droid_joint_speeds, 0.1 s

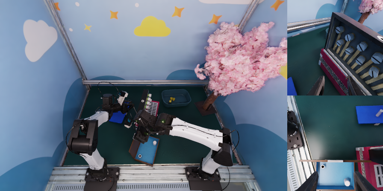R joints 67 97 92 -53 -2 -5, 168 93 214, 18 49 -86, 95 -32 1, 60. L joints -3 97 53 14 54 7, 410 142 169, 46 -84 -29, -79 -54 30, 40. Camera -131 65 903, 65 -1 -76, -1 -100 1

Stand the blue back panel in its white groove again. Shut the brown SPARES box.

[0.00, -0.01, -0.01, 0.00, 0.00, 0.00, 0.36, -0.05, -0.19, -0.11, -0.23, -0.63, -0.33, 0.57]
